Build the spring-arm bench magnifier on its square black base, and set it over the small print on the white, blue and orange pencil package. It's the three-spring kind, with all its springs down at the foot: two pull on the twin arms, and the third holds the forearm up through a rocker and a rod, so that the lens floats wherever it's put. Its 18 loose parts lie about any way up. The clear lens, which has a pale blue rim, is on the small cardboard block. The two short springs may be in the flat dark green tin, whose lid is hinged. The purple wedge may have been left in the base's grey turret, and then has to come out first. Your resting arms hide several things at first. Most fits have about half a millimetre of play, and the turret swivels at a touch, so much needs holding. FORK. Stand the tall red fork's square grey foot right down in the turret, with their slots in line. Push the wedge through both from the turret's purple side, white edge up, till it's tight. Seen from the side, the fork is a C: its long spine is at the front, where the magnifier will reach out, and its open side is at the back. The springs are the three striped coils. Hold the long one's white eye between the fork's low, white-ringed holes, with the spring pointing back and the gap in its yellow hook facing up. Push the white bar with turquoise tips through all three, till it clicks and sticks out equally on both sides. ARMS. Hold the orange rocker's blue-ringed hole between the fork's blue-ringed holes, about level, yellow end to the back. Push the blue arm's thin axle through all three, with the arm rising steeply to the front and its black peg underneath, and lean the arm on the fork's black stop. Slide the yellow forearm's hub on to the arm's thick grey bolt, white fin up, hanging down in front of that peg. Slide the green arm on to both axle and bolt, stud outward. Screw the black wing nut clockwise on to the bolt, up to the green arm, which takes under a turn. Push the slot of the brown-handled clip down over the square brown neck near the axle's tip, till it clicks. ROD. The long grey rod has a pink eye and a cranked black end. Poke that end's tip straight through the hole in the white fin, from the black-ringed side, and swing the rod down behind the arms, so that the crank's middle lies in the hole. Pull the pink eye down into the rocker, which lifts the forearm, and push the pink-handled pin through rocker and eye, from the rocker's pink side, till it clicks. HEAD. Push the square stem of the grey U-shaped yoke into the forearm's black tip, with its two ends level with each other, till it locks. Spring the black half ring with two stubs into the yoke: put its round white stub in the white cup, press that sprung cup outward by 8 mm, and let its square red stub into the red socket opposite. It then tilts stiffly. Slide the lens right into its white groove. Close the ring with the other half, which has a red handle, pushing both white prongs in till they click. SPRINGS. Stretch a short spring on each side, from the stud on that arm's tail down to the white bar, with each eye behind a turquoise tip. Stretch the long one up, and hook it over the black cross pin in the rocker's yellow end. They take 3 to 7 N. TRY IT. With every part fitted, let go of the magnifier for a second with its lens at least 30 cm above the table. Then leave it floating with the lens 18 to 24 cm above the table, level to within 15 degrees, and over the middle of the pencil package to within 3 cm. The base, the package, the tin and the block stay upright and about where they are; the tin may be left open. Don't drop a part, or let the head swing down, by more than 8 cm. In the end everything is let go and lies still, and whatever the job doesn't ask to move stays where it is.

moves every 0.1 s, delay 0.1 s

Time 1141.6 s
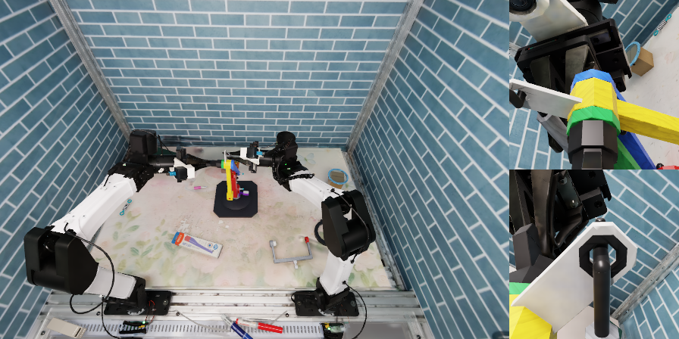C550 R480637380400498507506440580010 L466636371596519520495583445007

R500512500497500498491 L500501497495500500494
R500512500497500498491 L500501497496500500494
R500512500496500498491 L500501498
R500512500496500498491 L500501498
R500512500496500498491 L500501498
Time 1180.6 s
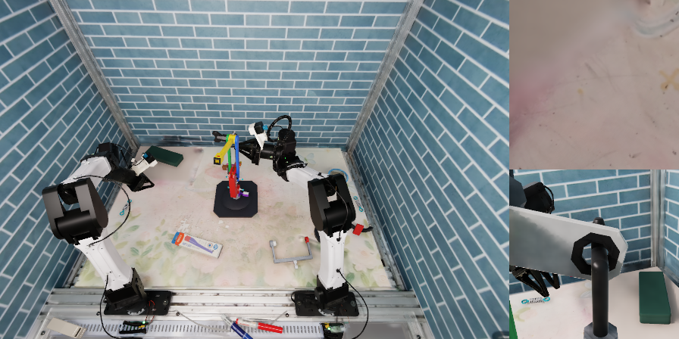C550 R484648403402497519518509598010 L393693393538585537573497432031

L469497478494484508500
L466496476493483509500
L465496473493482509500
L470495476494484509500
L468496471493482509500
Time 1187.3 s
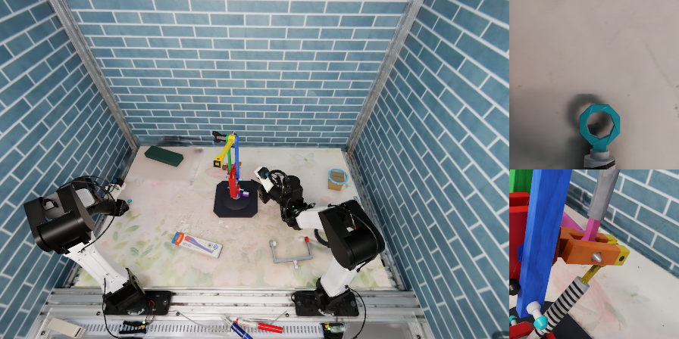C550 R502676386432516571567476570023 L363716378508587548599499484031

R514492478516508491500 L501499502
R513493482513508493500
R512496484510507494500
R510496485509506495500
R509494487508504496500
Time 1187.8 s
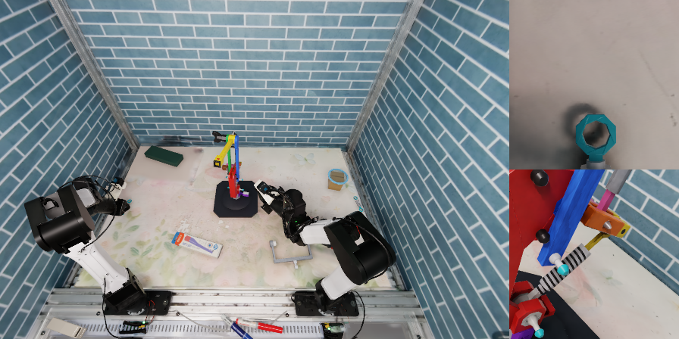C550 R506677378439515578568459561023 L363716378509587549599499484031

R508494488507504497500
R507494488507503498500
R506495487506503498500
R506496487506503498500
R504494489506502499500
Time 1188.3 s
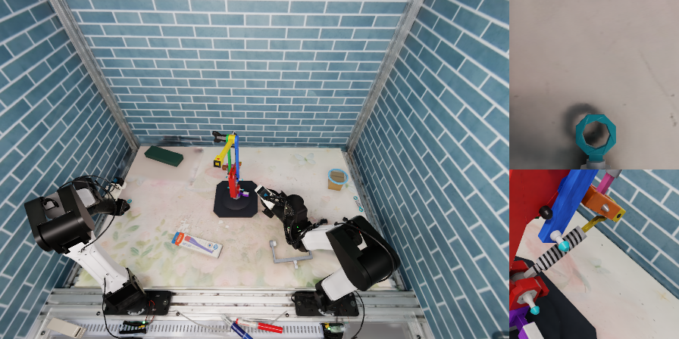C550 R508679376443515581568454557023 L363716378509587549599499484031

R503492492505501500500
R502492494505501501500
R502492494504500501500
R501492494504500501500
R501493493503500501500
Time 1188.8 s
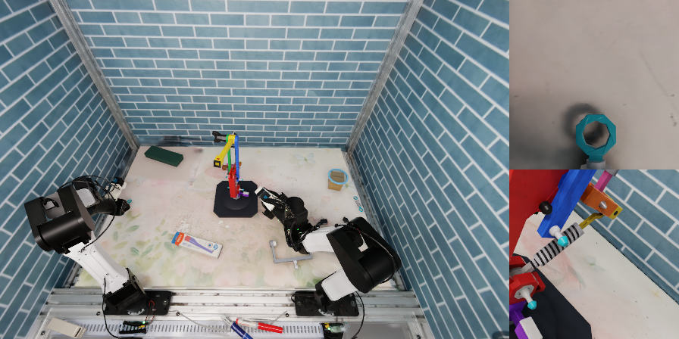C550 R509679375444514582568451555023 L363716378509587549599499484031

R501493494503500501500
R500495497
R500498499
hold
R500502499
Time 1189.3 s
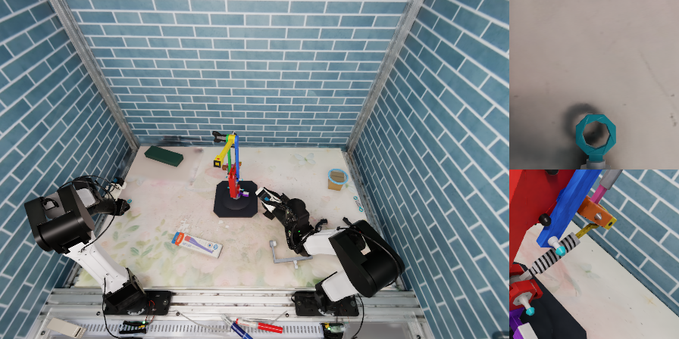C550 R509677373444511582569450553023 L363716378509587549599499484031

R500502500
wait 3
R502509498497503497500
R504517497495506494500
R506525495493509492500
R509530495491511490500
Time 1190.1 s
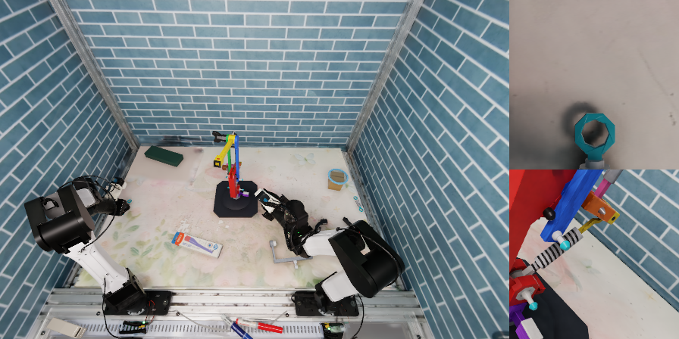C550 R509678372446513583569450552023 L363716378509587549599499484031

R497525504492513489500
R484518513493514488500
R477511517494513488500
R478507519496513488500
R486509515496513489500
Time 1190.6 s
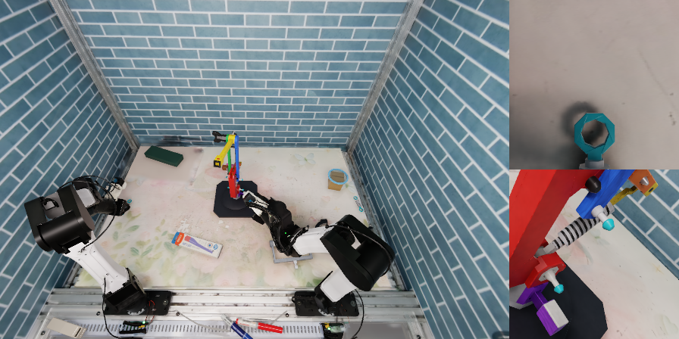C550 R502684373457525587568445549023 L363716378509587549599498484031

R489512511496512489500
R491512508496511489500
R491509507497510490500
R492507505498509491500
R493507505498509492500
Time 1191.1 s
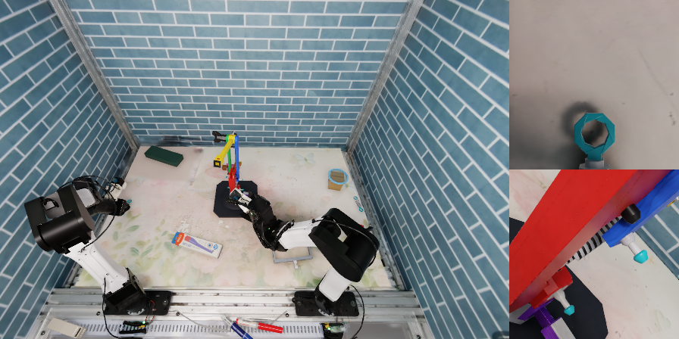C550 R495685376469530590566438543023 L363716378509587549599498484031

R494506504499508492500
R494505504499507493500
R495505503499507493500
R494504502499507493500
R494504502499506493500
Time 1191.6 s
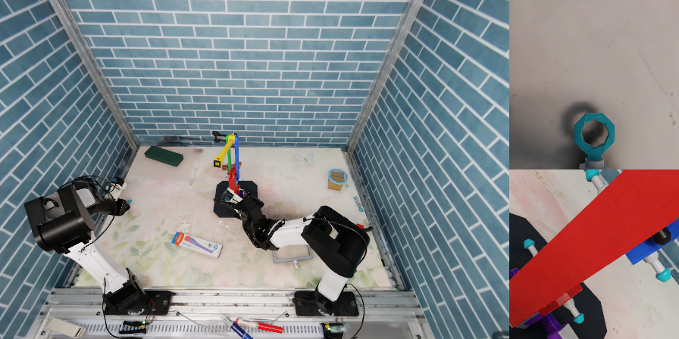C550 R491686376477532592563433539023 L363716378509587549599498484031

R495504501499506493500
R496505501499506493500
R496505501500506493500
R495505501500506493500
R495504501500506493500
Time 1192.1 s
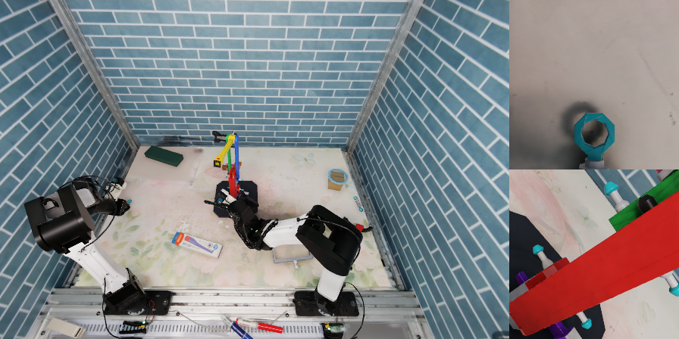C550 R488686375483532593561429535023 L363716378509587549599498484031

R495503500500506493500
R496502500500506493500
R496503499500506493500
R497504499500507493500
R497504499500507492500
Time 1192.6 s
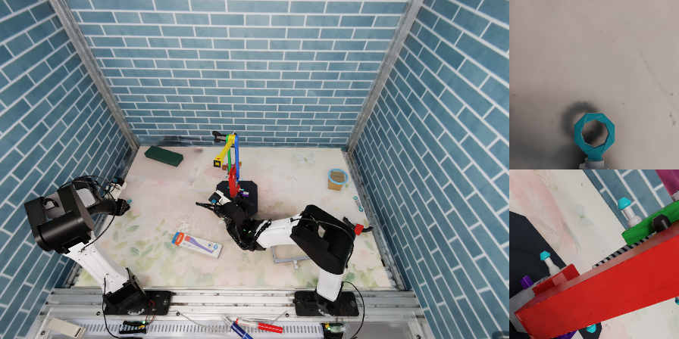C550 R485686374488531594558425532023 L363716378509587549599498484031

R497503498501507492500
R498502497501507492500
R498502496502508491500
R497502497501507492500
R496502498501506493500
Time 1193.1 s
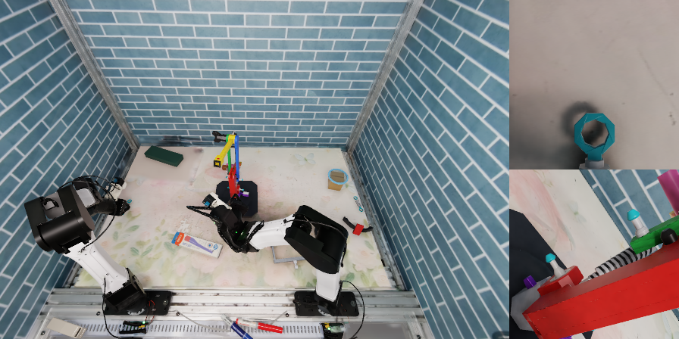C550 R482685372495529595554420527023 L363716378509587549599498484031

R497502499501504495500
R496503499501504496500
R495503498500503496500
R494502499500503496500
R497502500500503496500
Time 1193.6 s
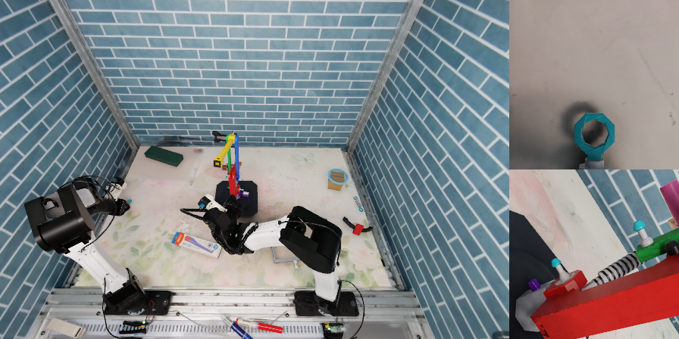C550 R479684370497528596552418525023 L363716378509587549599498484031

R500503501500503497500
R502505502499503497500
R502505502499502497500
R502505502499502497500
R502505502499502497500
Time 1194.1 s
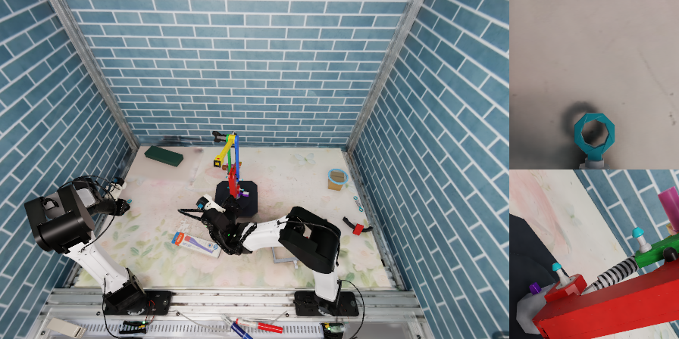C550 R479684370498527596552418524023 L363716378509587549599498484031

R501504502499502498500
R501502501
R502501501
hold
hold
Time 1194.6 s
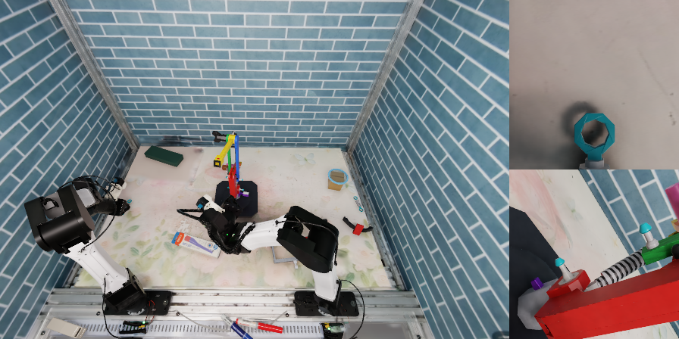C550 R479685370500528596550417524023 L363716378509587549599498484031

hold
L499500500500500500474
L499500500500500500474
L499500500500500500487
L500501500500500500495
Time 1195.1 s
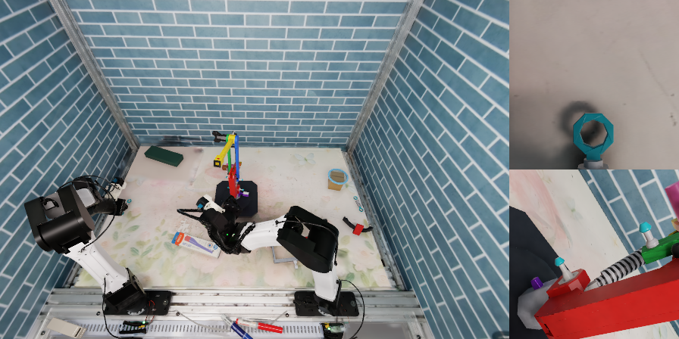C550 R479685370500528596550417524023 L363716378509587549599499484012

L500501500500500500495
L500501500500500500495
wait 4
L500490500
L500481500
L500466500
L500453499
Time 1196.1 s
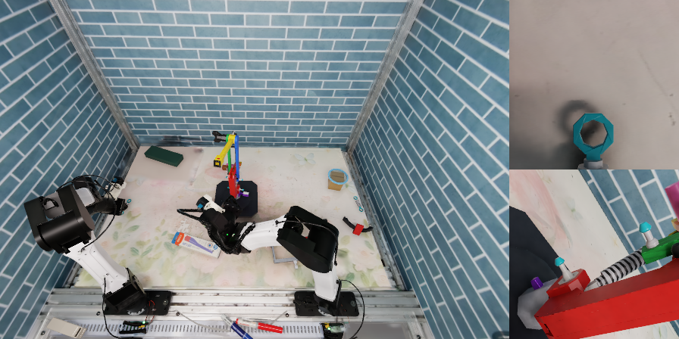C550 R479685370500528596550417524023 L363715379510587548599498484012

L510457501500496494490
L519468503500493488490
L532483506497491481490
L541490509496490475490
L545488515495489473490
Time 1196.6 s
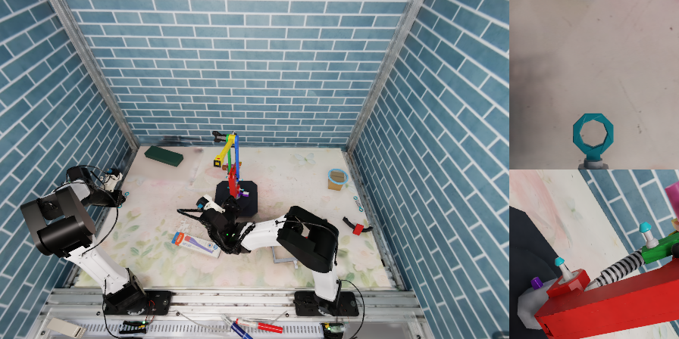C550 R479685370500528596550417524023 L366704381514587548599490490012

L546489518495489472490
L549491516492488471490
L550491513491489471490
L550490512489488471490
L549489511488489472490
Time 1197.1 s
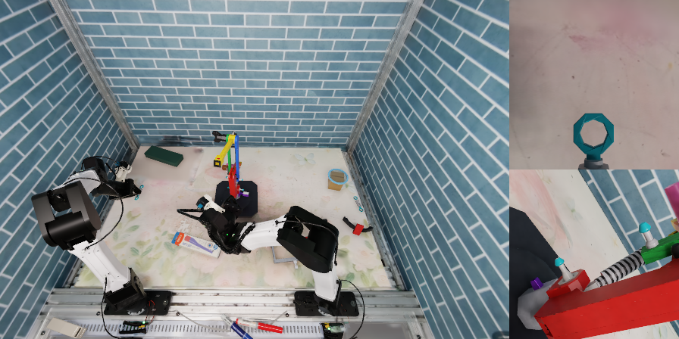C550 R479685370500528596550417524023 L382701388532584544593463504012

L550488509487489472490
L550488507486489472490
L550487505484489473490
L549487505483489473490
L548488504482490474490
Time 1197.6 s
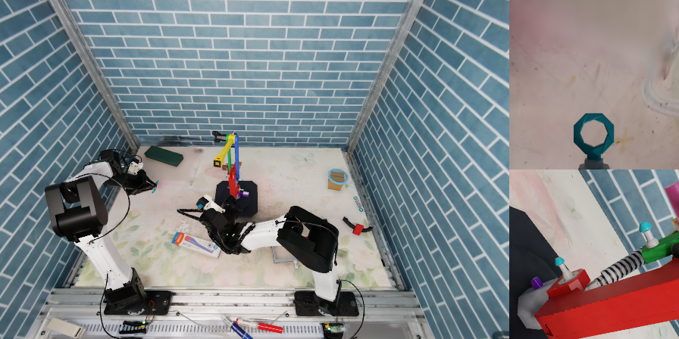C550 R479685370500528596550417524023 L398698394549579537578441522012

L548489502481490474490
L547490501479491475490
L547490500478491476490
L547490499478492477490
L546490497477492477490
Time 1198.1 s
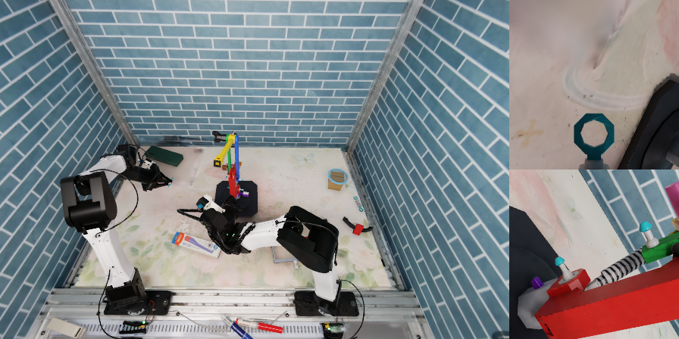C550 R479685370500528596550417524023 L414696397564572528559431542012

L546490496475492478490
L545490496474492479490
L544490495473492480490
L544490493473493480490
L543490492472493481490
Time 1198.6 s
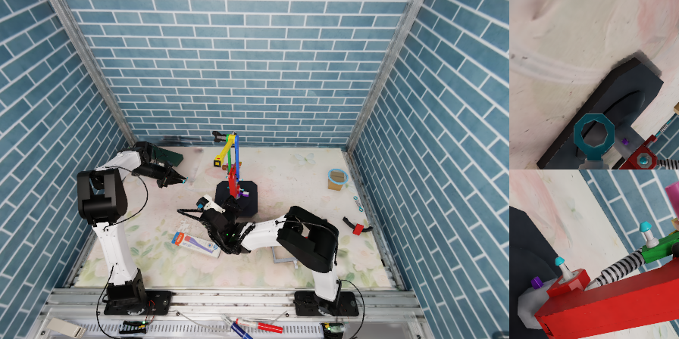C550 R479685370500528596550417524023 L430694399575564516542435564012

L542489491471493481490
L542489490470494482490
L541488489469494483490
L541488488469495484490
L540488487468495485490
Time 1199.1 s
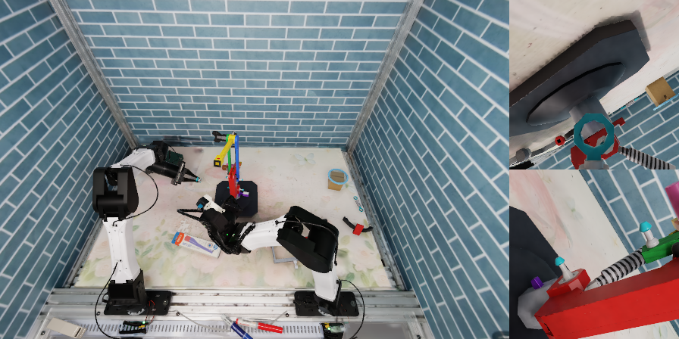C550 R479685370500528596550417524023 L446693398584554503527453584012

L539488486467495486490
L539488485467495486490
L536489486469496488490
L533490488473497489490
L522491491479498491490
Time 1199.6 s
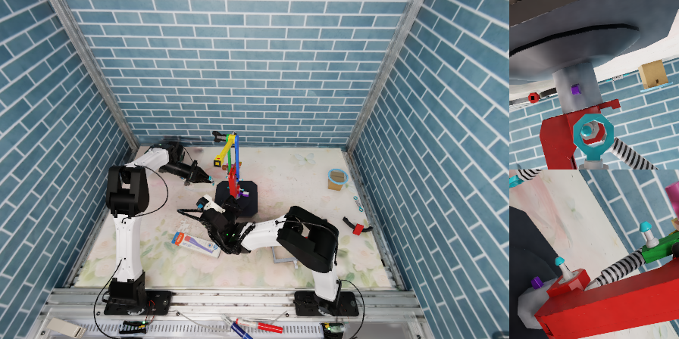C550 R479685370500528596550417524023 L458692396588546493521474594012

L518491490482498492490
L516491490483498493490
L514492491486499494490
L516493491488500494490
L515494492489500494490
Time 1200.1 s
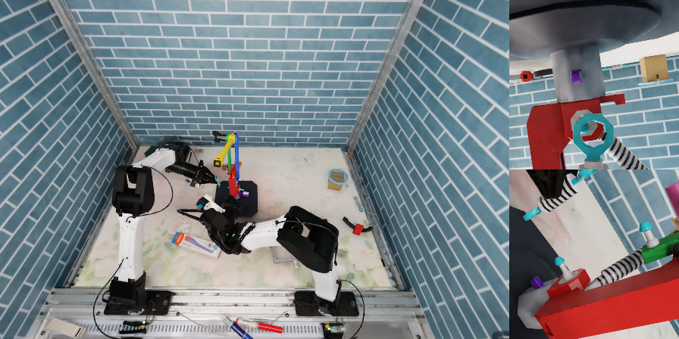C550 R479685370500528596550417524023 L464691395590542489519486597012

L513494492490500494490
L513494493492500495490
L512494494493500495490
L512494492493500495490
L512494490493500495490
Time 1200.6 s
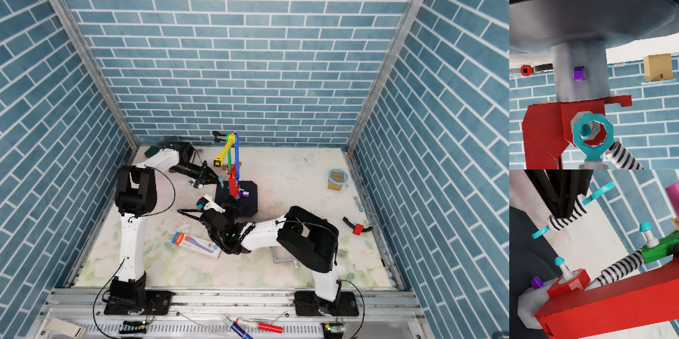C550 R479685370500528596550417524023 L468691394590541486519490598012

L509494490493500495490
L507494490493500495490
L505492491494500495490
L504492491494500495490
L504492491494500495490
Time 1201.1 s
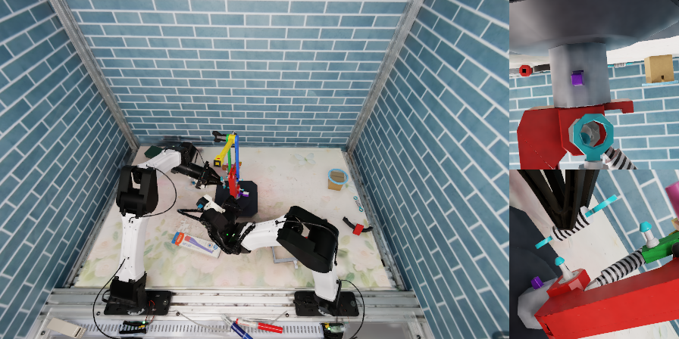C550 R479685370500528596550417524023 L469692394590541486519490598012

L504492490494500495490
L503492492495500496490
L503491495497500497490
L502491497
L500492498
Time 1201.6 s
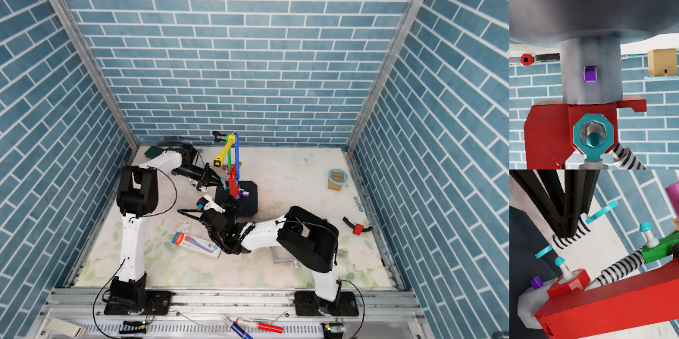C550 R479685370500528596550417524023 L470692392592537484519494598012

L500494498
L499495499
L499497500
hold
hold
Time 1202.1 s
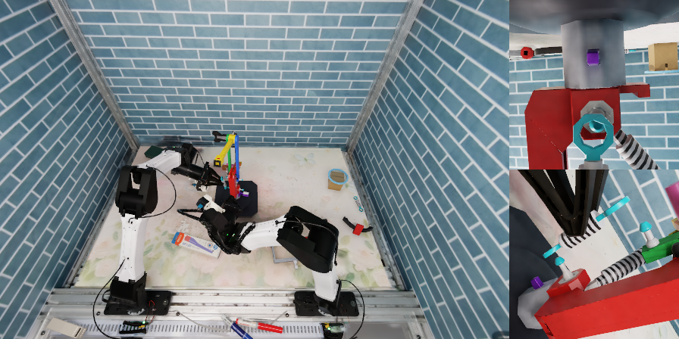C550 R479685370500528596550417524023 L470690392592536484519495598012

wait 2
L501501501
L502501501
L503501501
L503502502
L504502502
L504502502
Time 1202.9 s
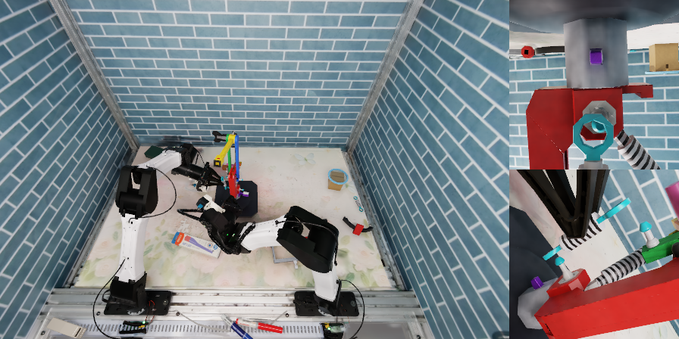C550 R479685370500528596550417524023 L471690392592536484519496598012

L504502502
L503502502
L502502502
L501502502
L501502502
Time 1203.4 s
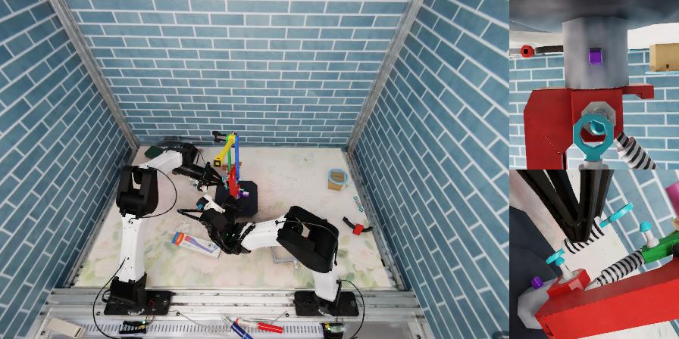C550 R479685370500528596550417524023 L472690392592536484519496598012

L501502501
L501502501
L500502500
hold
hold
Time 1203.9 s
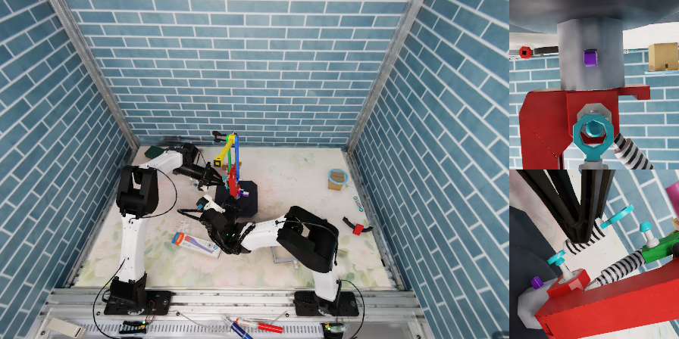C550 R479685370500528596550417524023 L472690392592536484519495598012

hold
L500502500
L502502500
L503502500
L504502499
L504501499
L504500500
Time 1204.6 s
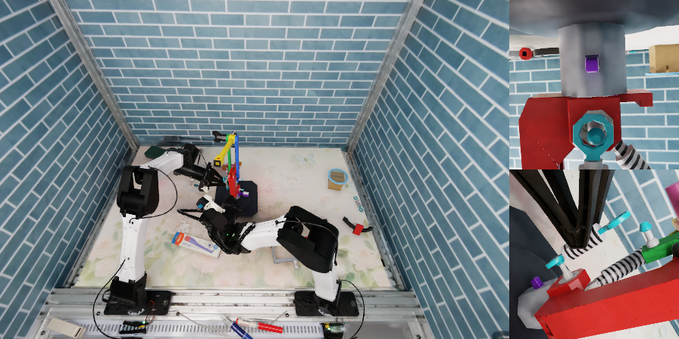C550 R479685370500528596550417524023 L473691392592536484519495598012

L505499499
L506499499
L505499498
L504500499
L502500499
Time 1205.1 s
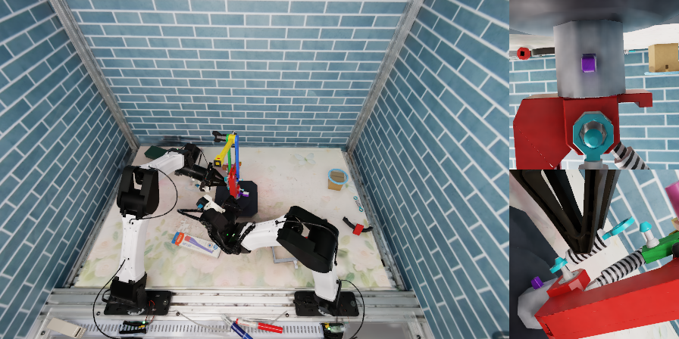C550 R479685370500528596550417524023 L474691392592536484519495598012

hold
hold
hold
L499496501501501499490
L498494501502501497490
L498491501502501496490
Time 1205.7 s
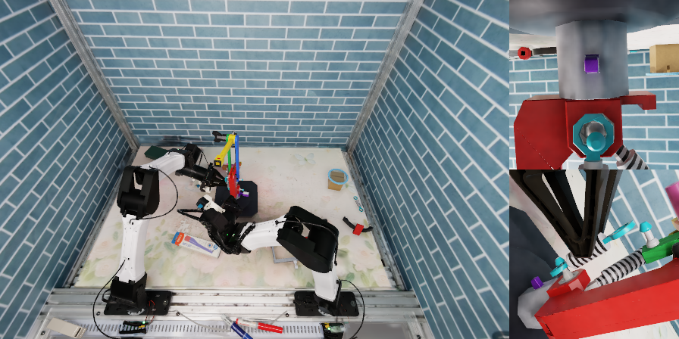C550 R479685370500528596550417524023 L474691391592536484519495598012

L499488502502501495490
L500485502502501494490
L500482502502501493490
L500481502502501493490
L500479502502501492490
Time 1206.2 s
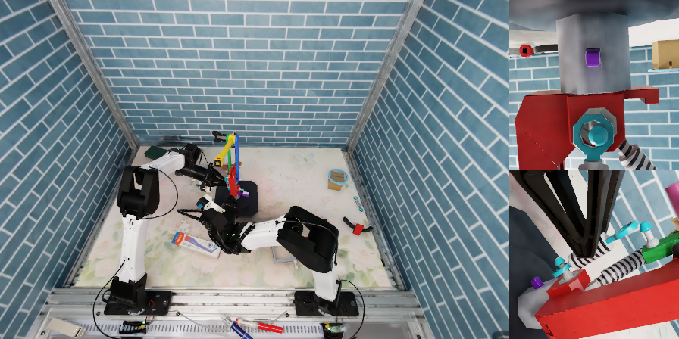C550 R479685370500528596550417524023 L474690391592535483520494598012

L501478502502501492490
L501476503502501492490
L500473503502501492490
L500471503501501492490
L500473502501501492490
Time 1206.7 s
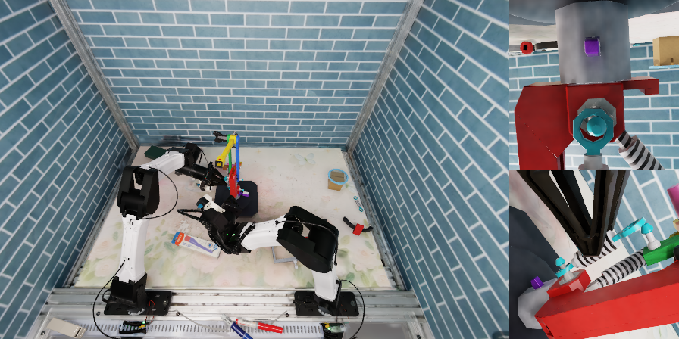C550 R479685370500528596550417524023 L474688391592534483520494598012

L501476502501500492490
L501479502501500492490
L501480502501500492490
L501480501501500492490
L501480501501500492490
L501480501501500492490
L501480501500500492490
L501481501500501492490
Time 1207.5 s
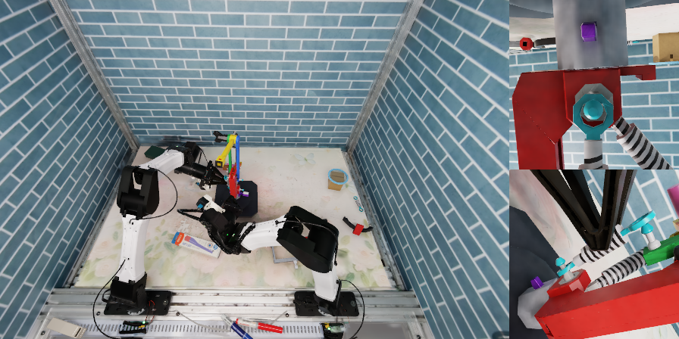C550 R479685370500528596550417524023 L474687391593534483520494598012

L502483501501501493490
L503485501502501494490
L503490500502501495490
L503492500502501496490
L503493501503501497490
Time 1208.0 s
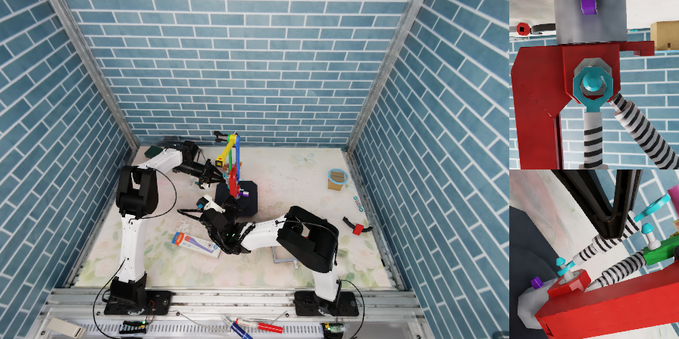C550 R479685370500528596550417524023 L473684392594530483519495598012

L503494501503501497490
L503494501503501498490
L503495501503501498490
L503495501503501498490
L503495501502501498490
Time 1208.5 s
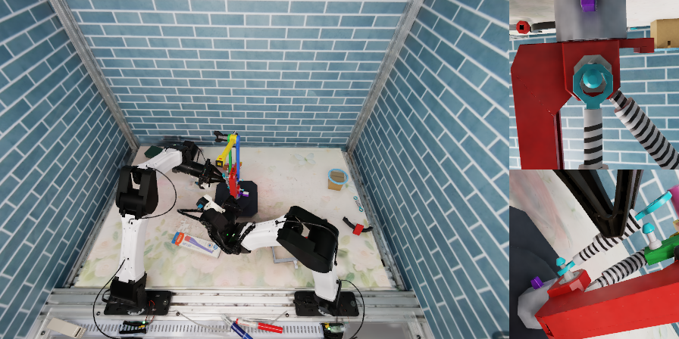C550 R479685370500528596550417524023 L473684392594530483519495598012

L503495501502501498490
L503495501
L503495501
L502495501
L502495501
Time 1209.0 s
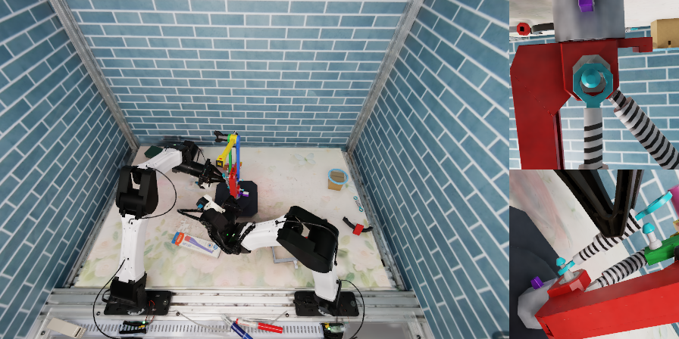C550 R479685370500528596550417524023 L473684392594530483520494598012

L502495501
L503495501500500497490
L503495500500500496490
L503495500499500496490
L503497500499500496490
L504498500499501497490
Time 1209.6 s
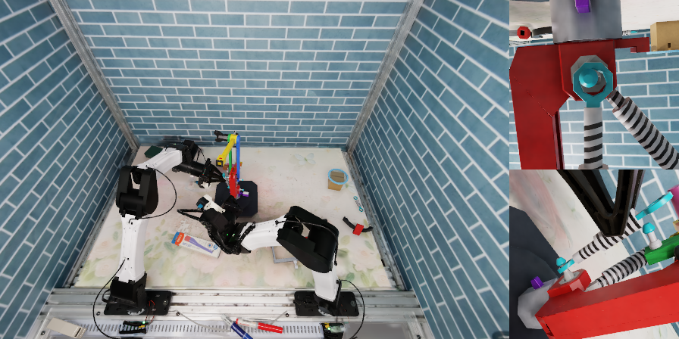C550 R479685370500528596550417524023 L473684392593532483520493598012

L504500499499501497490
L505501499499501498490
L505503499498501498490
L505504499498502498490
L506505499498502499490
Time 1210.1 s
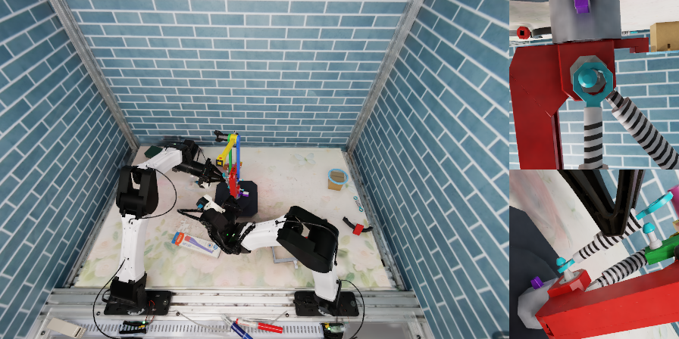C550 R479685370500528596550417524023 L473684392593532483520494598012

L506507498498502499490
L505507497
L505507497
L505507497
L505507497
L505507497
L505507497
L505507497
